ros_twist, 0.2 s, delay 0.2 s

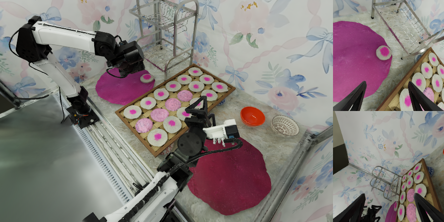R 302 -221 264, 91 38 16, 30 -35 -89, 92. L 305 216 179, 61 35 -71, 73 -60 33, 79. Camera -20 -375 672, 41 46 -79, 74 -67 0

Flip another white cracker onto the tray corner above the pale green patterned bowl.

finished: true
